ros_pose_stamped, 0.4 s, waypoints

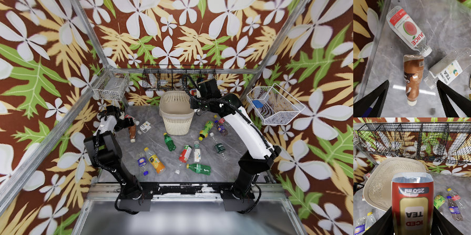R 410 -44 383, 77 23 -59, 23 -97 -8, 54. L 425 450 102, 41 -3 -91, 29 -94 16, 96. Camera -48 64 797, 63 0 -78, 0 -100 0
right_pose: {position: {x: 0.4097, y: -0.0441, z: 0.3830}, orientation: {x: -0.888, y: -0.086, z: -0.443, w: 0.086}}
right_gripper: {position: 0.0544}
left_pose: {position: {x: 0.4247, y: 0.4505, z: 0.1022}, orientation: {x: 0.965, y: 0.160, z: 0.203, w: 0.049}}
left_gripper: {position: 0.0960}

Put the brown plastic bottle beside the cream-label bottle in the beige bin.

right_pose: {position: {x: 0.4708, y: -0.0067, z: 0.3919}, orientation: {x: -0.843, y: -0.030, z: -0.527, w: 0.104}}
right_gripper: {position: 0.0137}
left_pose: {position: {x: 0.4247, y: 0.4506, z: 0.1020}, orientation: {x: 0.965, y: 0.157, z: 0.206, w: 0.047}}
